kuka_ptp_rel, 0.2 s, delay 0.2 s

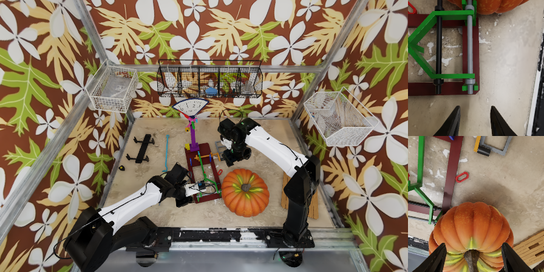R joints 40 111 108 -86 3 11, 286 -79 185, 3 -3 -100, 48 -88 4, 65. L joints -35 65 32 -35 20 38, 157 123 75, 8 -48 -87, -98 -21 3, 35. Camera -118 66 881, 63 0 -78, 0 -100 0

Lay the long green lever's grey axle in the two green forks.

R: PTP_REL {A1 -0.05, A2 0.26, A3 0.14, A4 -0.27, A5 -0.14, A6 0.09}
R: GRIP(66.2)
L: PTP_REL {A1 -0.37, A2 0.11, A3 -0.37, A4 0.69, A5 -0.26, A6 -0.63}
L: GRIP(36.4)
